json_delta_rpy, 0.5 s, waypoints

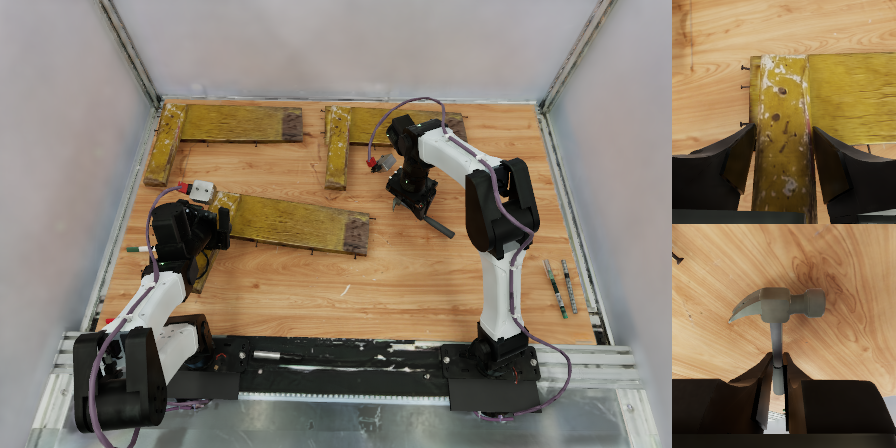R 345 -177 43, -2 -1 -100, 78 -63 -1, 10. L 287 306 72, 86 -13 -48, -17 -99 -3, 58. Camera -179 6 934, 48 2 -88, 3 -100 -1

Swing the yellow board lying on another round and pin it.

{"right": {"position": {"x": 1.3, "y": 2.8, "z": 3.1}, "rotation": {"roll": -0.1, "pitch": 0.1, "yaw": 1.3}, "grip": 0.00}, "left": {"position": {"x": -15.8, "y": -6.4, "z": -38.0}, "rotation": {"roll": 0.1, "pitch": 7.0, "yaw": -4.0}, "grip": 0.20}}
